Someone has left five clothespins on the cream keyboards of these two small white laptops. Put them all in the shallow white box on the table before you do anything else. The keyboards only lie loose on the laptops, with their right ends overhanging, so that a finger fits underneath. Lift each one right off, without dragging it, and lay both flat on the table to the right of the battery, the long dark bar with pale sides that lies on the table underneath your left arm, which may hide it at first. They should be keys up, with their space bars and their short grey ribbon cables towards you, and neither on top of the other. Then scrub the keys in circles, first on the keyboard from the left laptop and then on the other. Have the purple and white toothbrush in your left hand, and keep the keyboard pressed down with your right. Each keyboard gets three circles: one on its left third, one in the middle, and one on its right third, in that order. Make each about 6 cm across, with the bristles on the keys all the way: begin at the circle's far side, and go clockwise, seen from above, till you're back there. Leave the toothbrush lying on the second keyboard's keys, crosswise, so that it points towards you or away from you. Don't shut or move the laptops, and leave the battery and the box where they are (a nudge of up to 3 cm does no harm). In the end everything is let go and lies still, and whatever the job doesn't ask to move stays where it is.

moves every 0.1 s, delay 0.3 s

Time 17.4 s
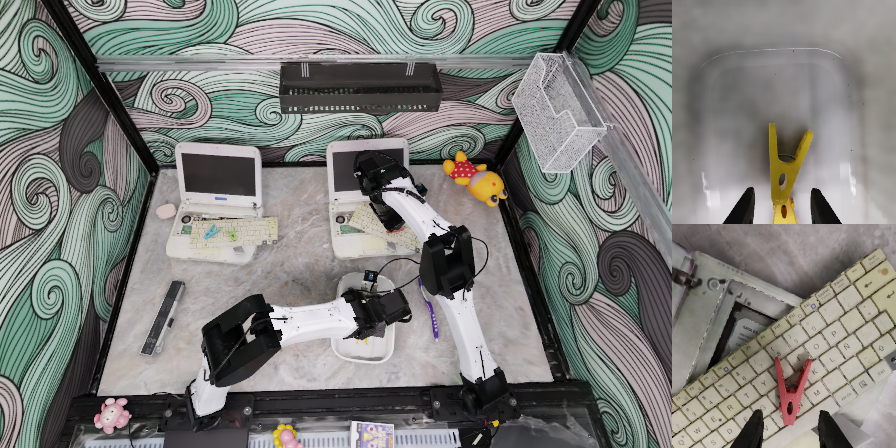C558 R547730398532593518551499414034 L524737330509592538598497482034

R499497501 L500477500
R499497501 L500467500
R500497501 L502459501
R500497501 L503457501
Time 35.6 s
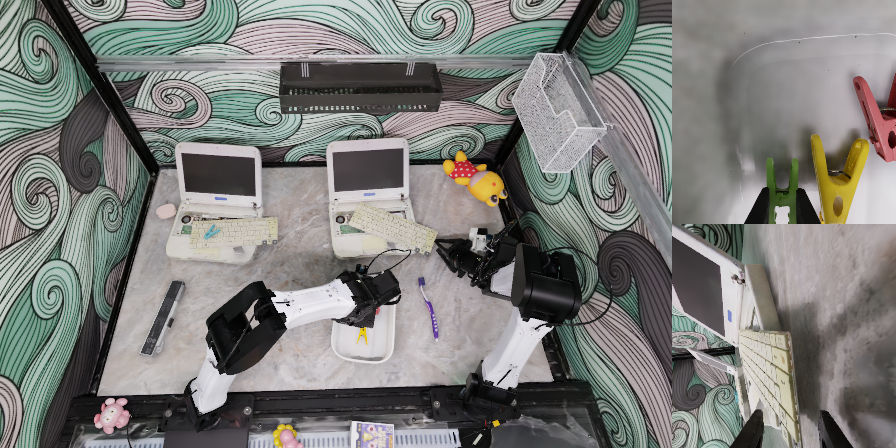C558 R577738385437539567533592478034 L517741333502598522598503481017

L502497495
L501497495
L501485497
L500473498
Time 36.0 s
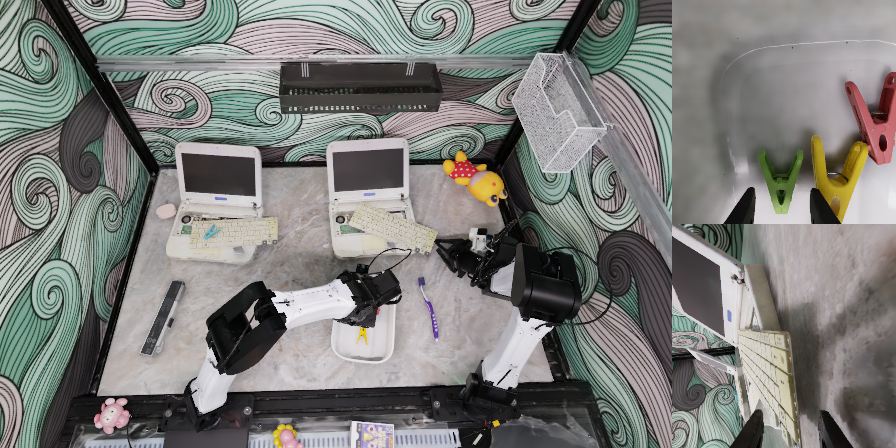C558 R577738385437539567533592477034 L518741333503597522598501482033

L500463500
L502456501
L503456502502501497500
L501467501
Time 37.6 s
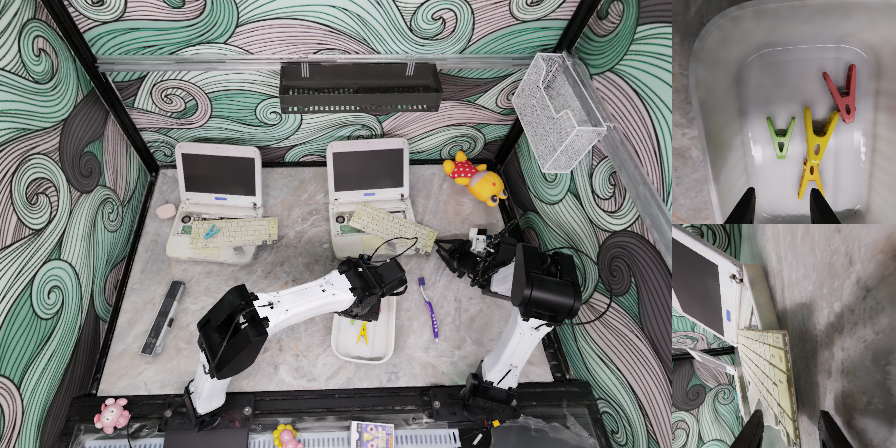C558 R577738384437539567533592477034 L518726332502598520598501482033

L503484502502501498500
L503485502
L502490502
L499497500
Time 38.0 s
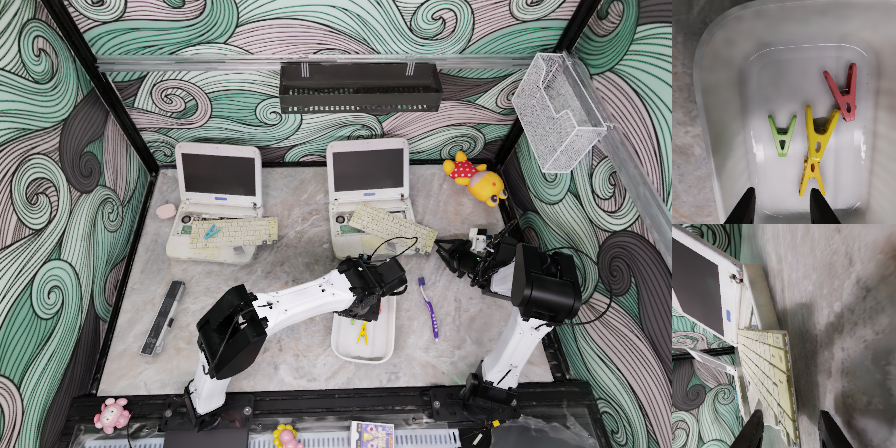C558 R577738384437540567533592477034 L518725332502598520598501482033

L498501500
L499502500
L499502500
L500502500
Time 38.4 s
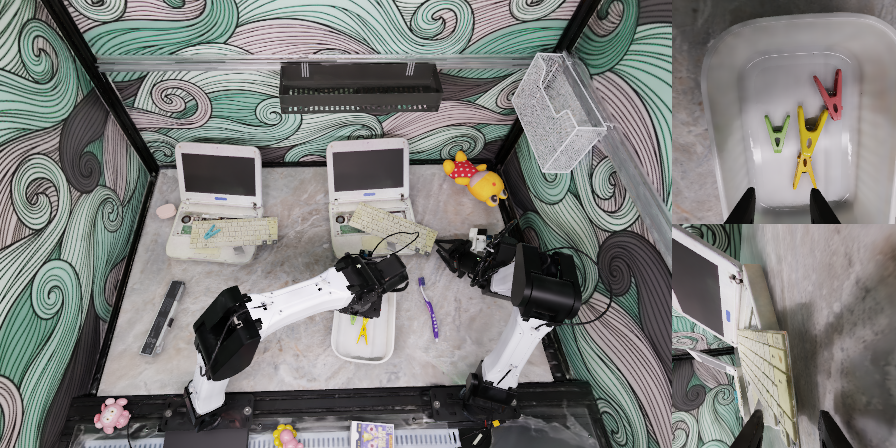C558 R577738384437540567533592477034 L518721332504598522598500482033

L500502501
L499502501
L499502501
L499502501
L499502501
L498502503
L496502508499500500500
L491503517499501500500
L486504526498502500500
L480505538497503499500
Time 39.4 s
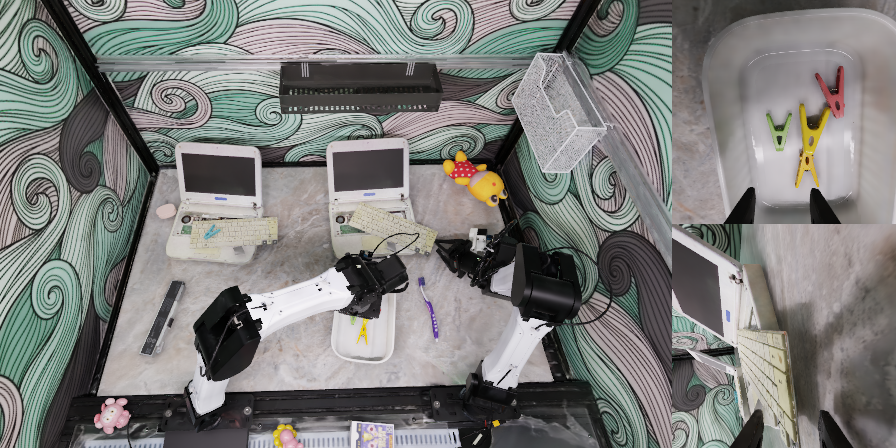C558 R577738384437540567533592477034 L518721332504598521598500481033

L475505545496505498500
L472506549496507498500
L468507553496509497500
L464508556497511496500
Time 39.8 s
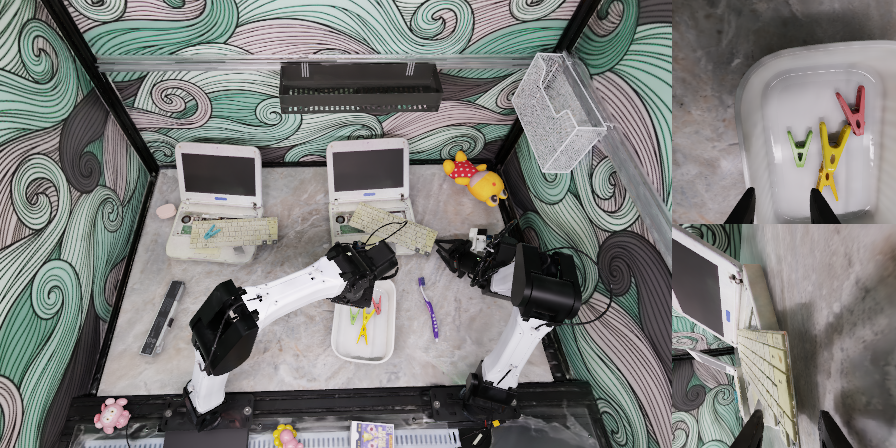C558 R577738384437540567533592477034 L512721340503598521598501480033

L457510558497512495500
L450511557498514495500
L445510557499515494500
L440509554501516493500
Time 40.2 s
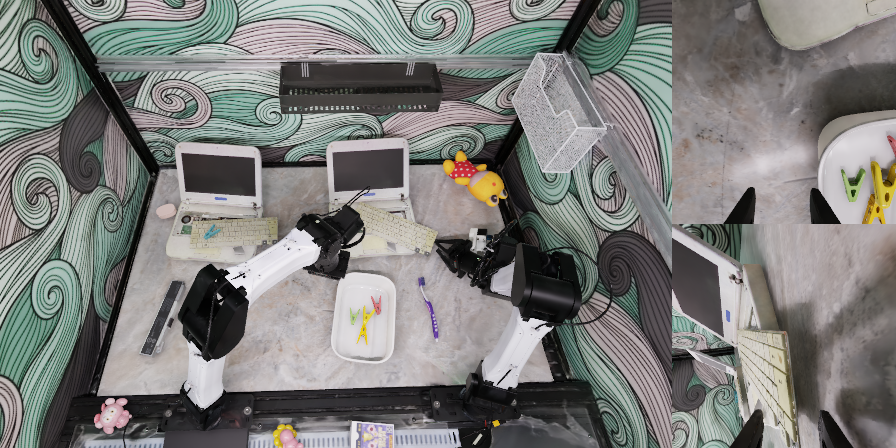C558 R577738384437540567533591477034 L498721357505598518597500476033

L437509551503516493500
L433509546505516493500
L431508542506516493500
L431507537507516494500
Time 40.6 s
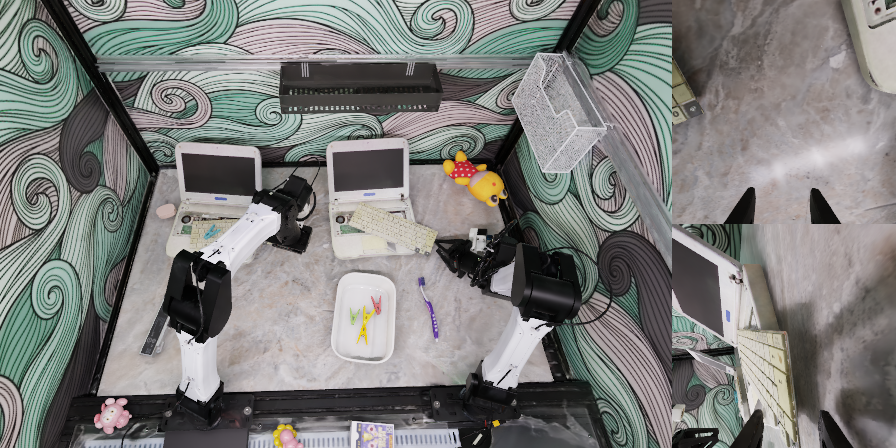C558 R577738384437540567533591477034 L475722374509598517595497469033

L432506532508516494500
L435506526509515495500
L439505521510515495500
L445505517510514496500
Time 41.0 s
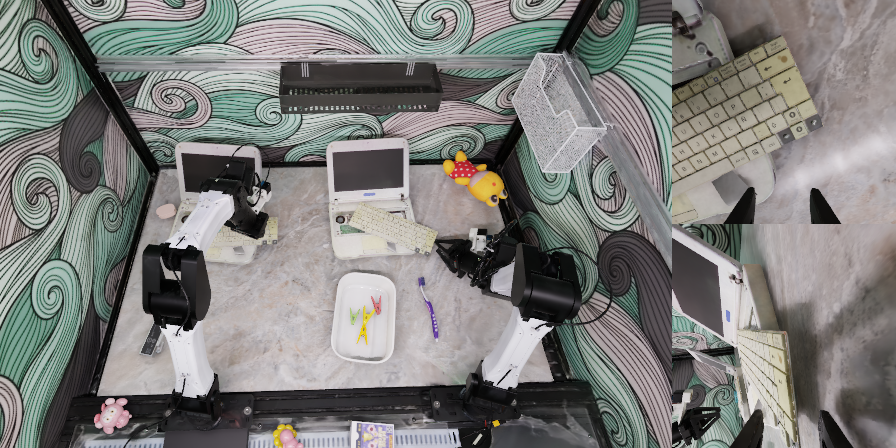C558 R577738384437540567533591477034 L448723385513597521592496461033

L453505515509512496500
L462505513509511497500
L473505511507509496500
L485505510506507496500
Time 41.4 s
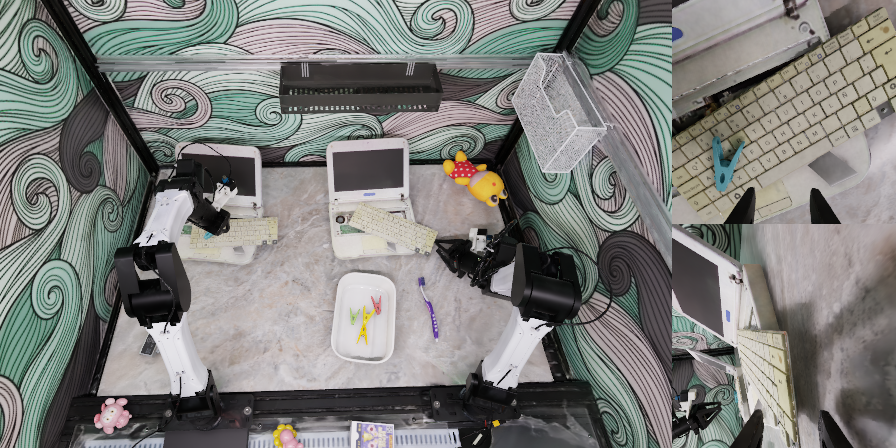C558 R577738384437540567533591477034 L425723389515595526588499453033

L495505510504506496500
L502505510503504495500
L503506509503503495500
L503506508502501495500
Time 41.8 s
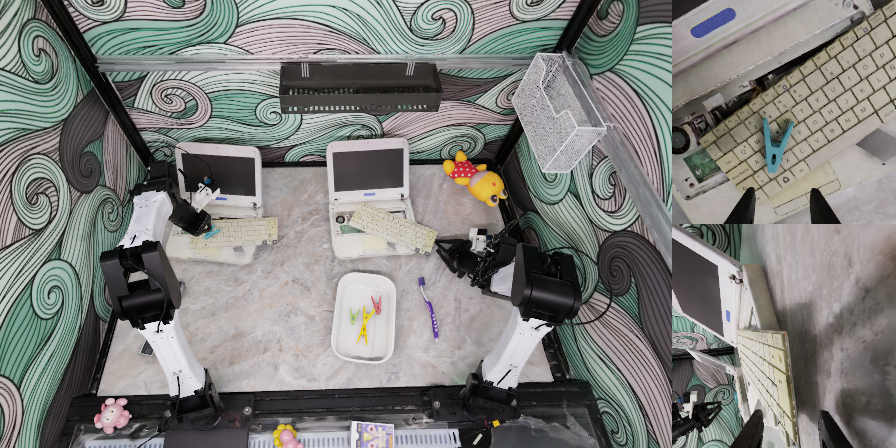C558 R577738384437540567533591477034 L415723389516594529585502448033

L503506508502501495500
L503506508502501495500
L502506507502500496500
L500503505502500497500
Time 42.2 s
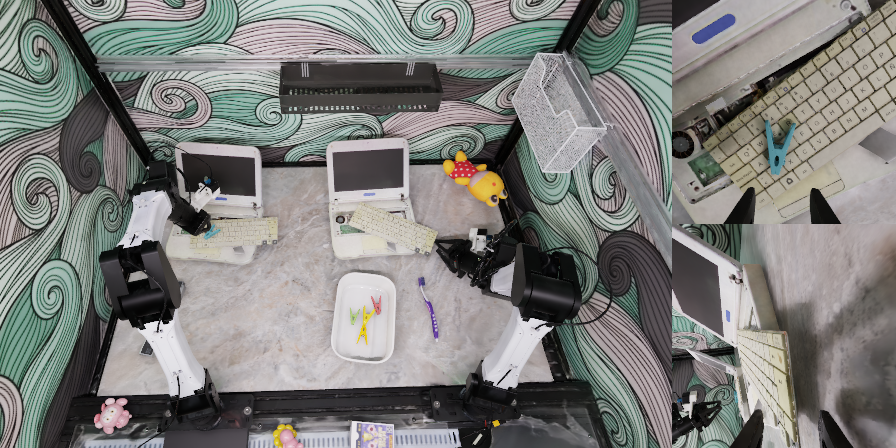C558 R577738384437540567533591477034 L415723390517594530584503445033

L499500503
hold
hold
hold
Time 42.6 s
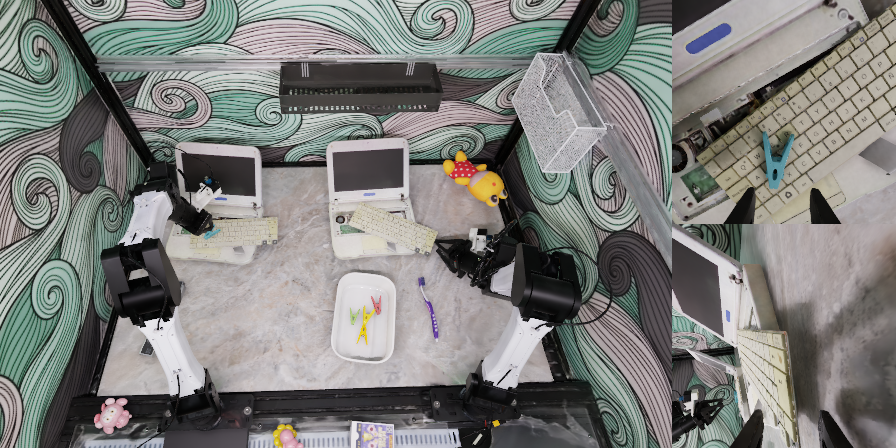C558 R577738384437540567533591477034 L416724391520593531583500445033

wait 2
L500510496498500500500
L500519494497500500500
L499526494497500500500
L498530494496500500500
L497529496
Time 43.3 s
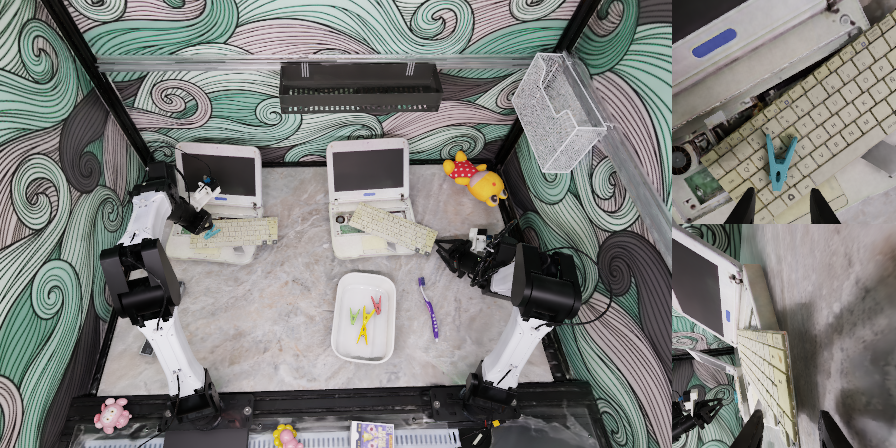C558 R577738384437540567533591477034 L415724392521592533584501445033

L496526497
L496525497
L497525497
L496521497
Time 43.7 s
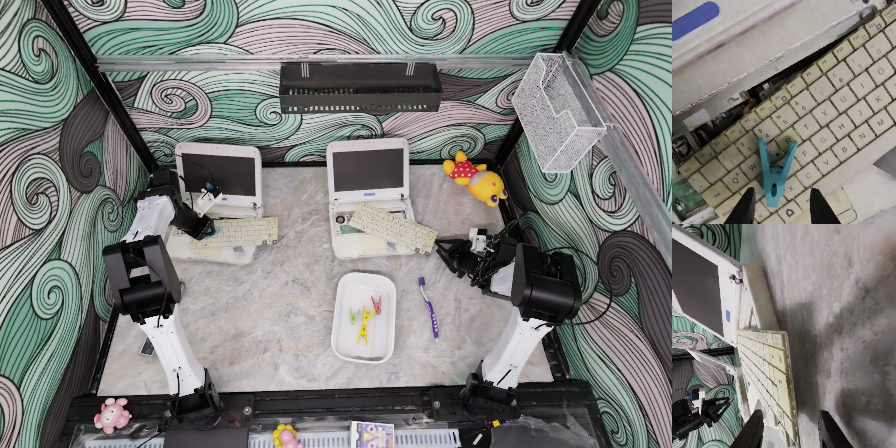C558 R577738384437540567533591477034 L415732391521593530584499445033

L497516496498500501500
L497510496498500501467
L498507496498500501467
L498507495498500501483
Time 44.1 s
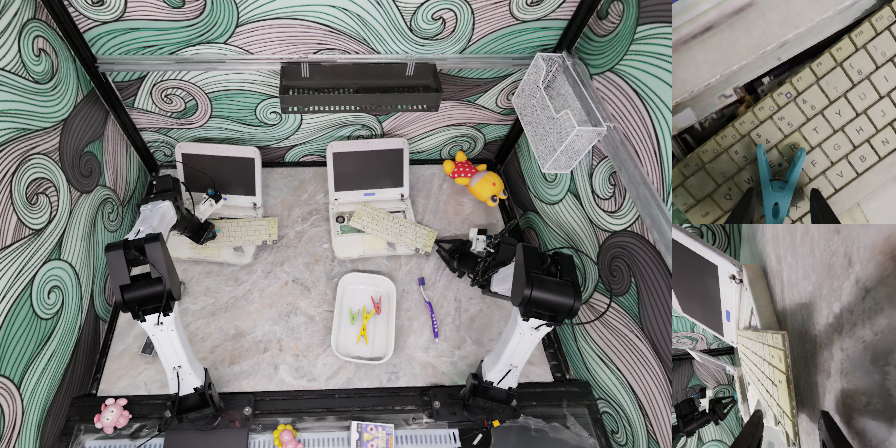C558 R577738384437540567533591477034 L415737391521593530584499445033

L498507495498500501485
L498507495498500501485
L499507495498499500485
L499495496
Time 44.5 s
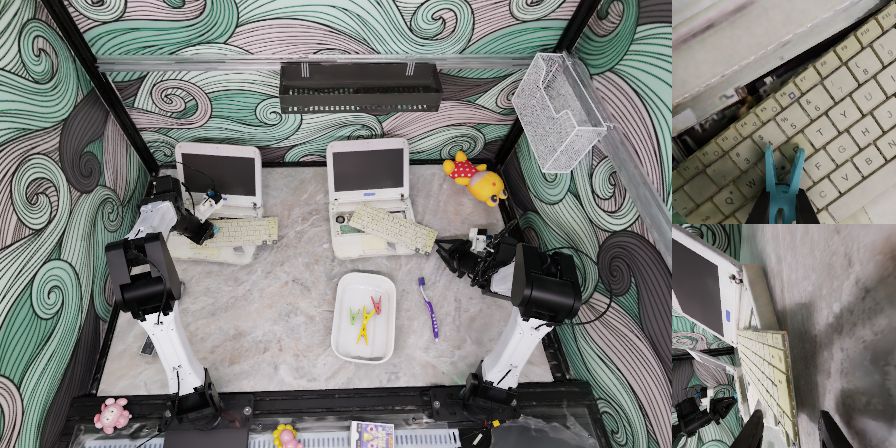C558 R577738384437540567533591477034 L414738391521593531583499445016

L499484497499499500490
L499473499500500500490
L499462500
L499463503
L499469504503500501490
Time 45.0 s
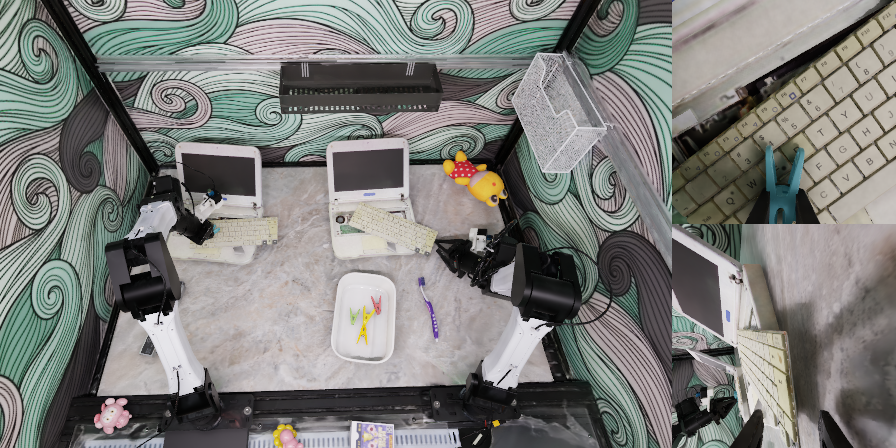C558 R577738384437540567533591477034 L414738391521593530583499445016

L500477501
L501479501503500501490
L500479502504500501490
L500479503504500501490
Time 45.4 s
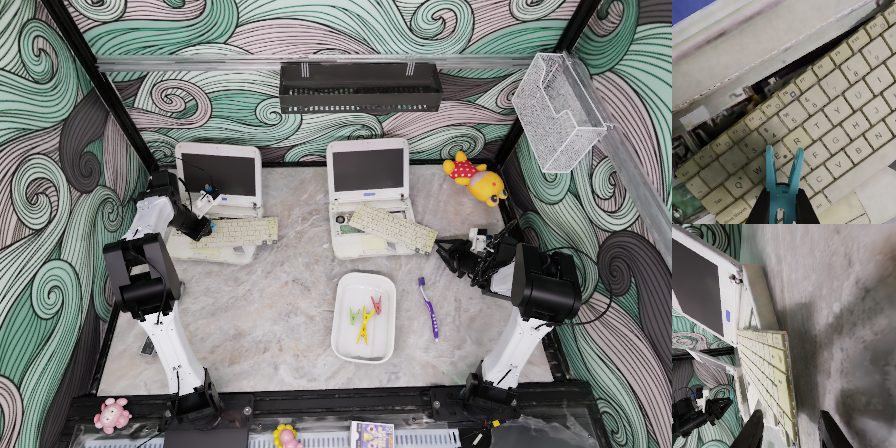C558 R577738384437540567533591477034 L414734391522593529583497445016

L500479503504500501490
L500481503504500501490
L500487504503500501490
L500495502
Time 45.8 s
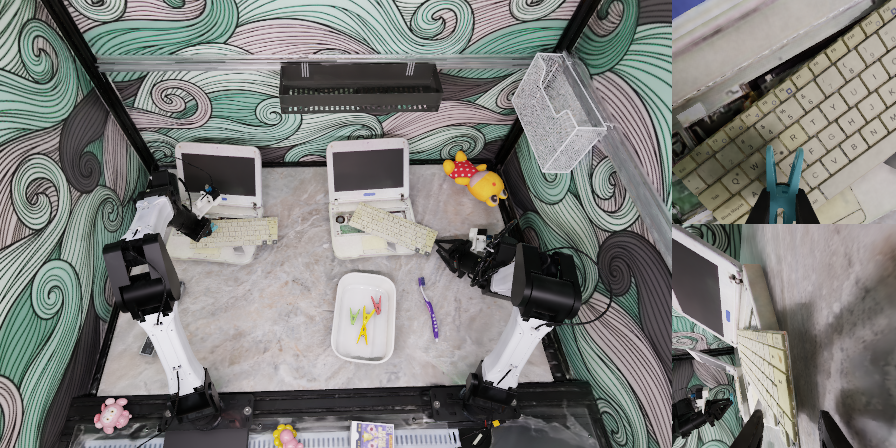C558 R577738384437540567533591477034 L414733391522593528583497445016

hold
L501503500
L501503500
L500503500
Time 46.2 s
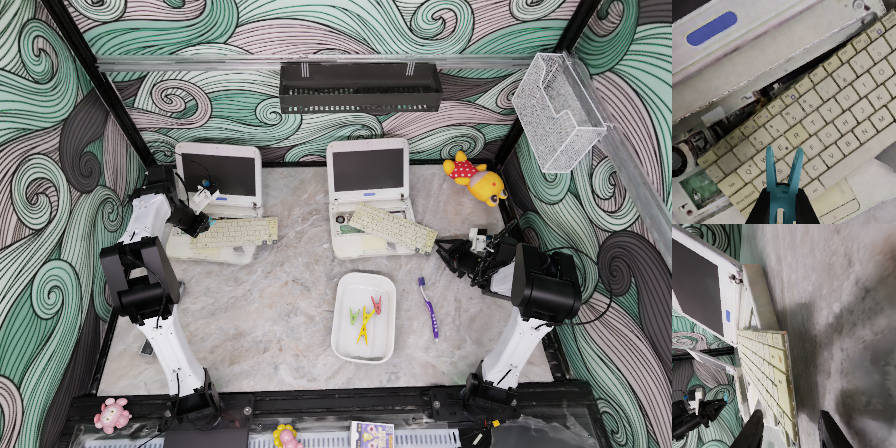C558 R577738384437540567533591477034 L414728392521592532583500445016

L500503500
L500503500
L500503500
L500503500
L500503500
L500503500
L512501495
L523500489499502501490
L533499483498502501490
L541493481499503501490
L540488484501503501490
L537488484502502501490
L535491484501501502490
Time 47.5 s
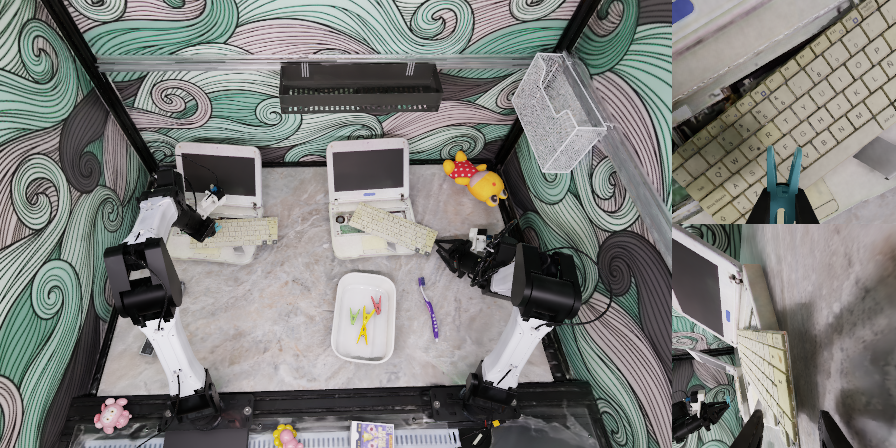C558 R577738384437540567533591477034 L420730388521594528582498443015

L536493482500501502490
L537493482
L536493482500501501490
L535493482
